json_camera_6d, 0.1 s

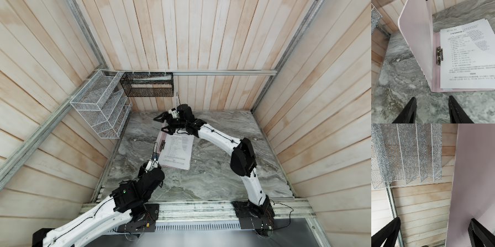R -154 5 706, -95 6 30, 27 64 72, 90. L -173 211 649, -6 -34 94, 95 28 16, 42. Camera 802, 0 -63 -77
{"right": {"position": [-0.154, 0.005, 0.706], "rotation": [0.151, -0.765, 0.626, 0.268, 0.641, 0.719], "gripper": 0.090}, "left": {"position": [-0.173, 0.211, 0.649], "rotation": [0.319, -0.896, -0.310, 0.946, 0.281, 0.160], "gripper": 0.042}}

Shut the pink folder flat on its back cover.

{"right": {"position": [-0.154, 0.007, 0.709], "rotation": [0.152, -0.761, 0.631, 0.275, 0.646, 0.712], "gripper": 0.090}, "left": {"position": [-0.171, 0.200, 0.639], "rotation": [0.229, -0.909, -0.349, 0.973, 0.200, 0.116], "gripper": 0.043}}
